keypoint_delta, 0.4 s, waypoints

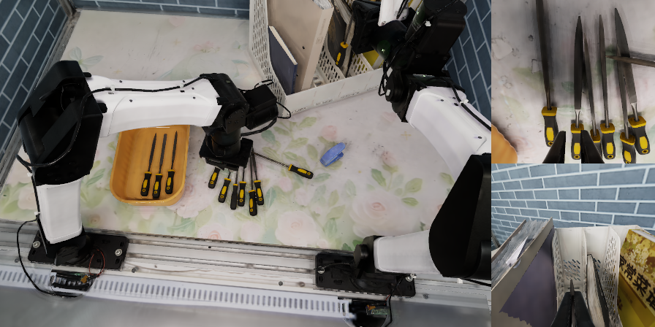R 221 417 535, -34 11 94, 94 1 34, 4. L -41 667 313, -2 100 -3, 97 2 -25, 17. Camera 710, 0 90 43, 100 0 0

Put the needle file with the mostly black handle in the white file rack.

R482531536501484501492484499 L499506502508499495500501497
